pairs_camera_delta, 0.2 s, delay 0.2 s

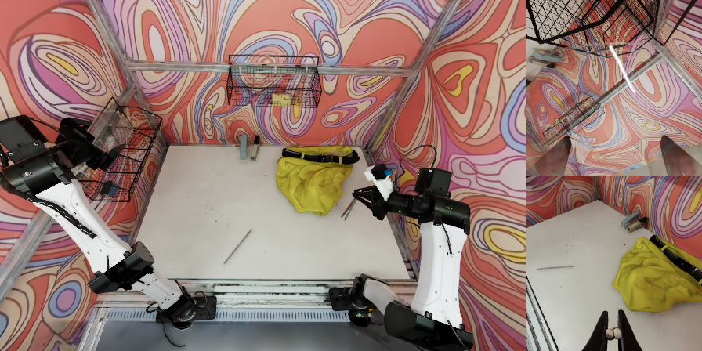R 290 56 666, -65 -16 74, 67 -58 46, 10. L -432 -107 596, 8 -51 86, -71 -63 -31, 85. Camera 899, 1 -60 -80

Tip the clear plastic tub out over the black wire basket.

R: position x=+0 y=+0 z=+0 rotation rx=+0.0 ry=-0.1 rz=+0.0 grip=-10 | L: position x=+6 y=+2 z=+6 rotation rx=-1.0 ry=+3.2 rz=-0.2 grip=-17
